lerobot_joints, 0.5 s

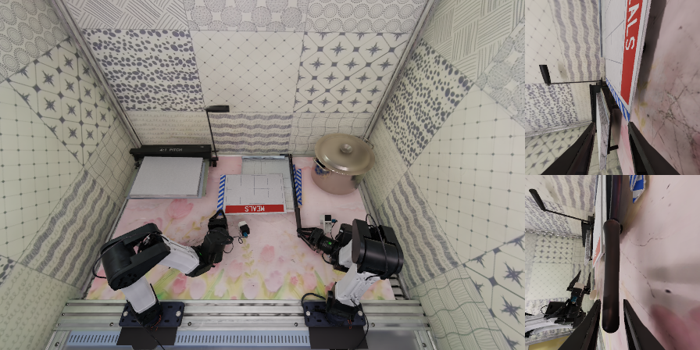R joints -16 99 11 50 -66 44, 273 -220 43, 56 79 -27, -1 -32 -95, 32. L joints -52 100 26 52 -51 73, 322 102 86, 97 1 -26, -26 -3 -97, 45. Camera -121 -52 888, 64 -1 -77, 0 -100 1
{"right_j1.pos": -15.6, "right_j2.pos": 99.1, "right_j3.pos": 11.0, "right_j4.pos": 50.0, "right_j5.pos": -65.6, "right_j6.pos": 43.8, "right_grip.pos": 34, "left_j1.pos": -52.2, "left_j2.pos": 100.0, "left_j3.pos": 26.1, "left_j4.pos": 52.4, "left_j5.pos": -50.5, "left_j6.pos": 72.5, "left_grip.pos": 49}

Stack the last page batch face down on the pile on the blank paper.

{"right_j1.pos": -15.6, "right_j2.pos": 99.1, "right_j3.pos": 11.0, "right_j4.pos": 50.0, "right_j5.pos": -65.6, "right_j6.pos": 43.8, "right_grip.pos": 34, "left_j1.pos": -61.6, "left_j2.pos": 114.2, "left_j3.pos": 38.7, "left_j4.pos": 50.7, "left_j5.pos": -60.3, "left_j6.pos": 67.3, "left_grip.pos": 50}
